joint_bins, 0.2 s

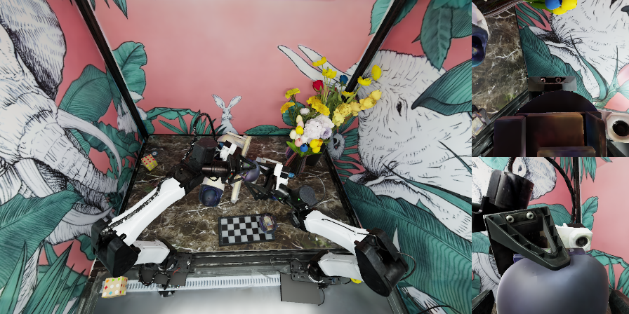R joints 38 74 32 64 -30 16, 249 -10 344, 35 88 32, 94 -34 -8, 94. L joints -32 74 70 -20 42 -66, 256 6 348, 20 -93 -30, -6 -32 95, 69. Camera -130 53 920, 62 0 -79, 6 -100 4

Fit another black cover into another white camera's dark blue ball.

128 128 128 128 128 128 255 128 128 128 128 128 128 78
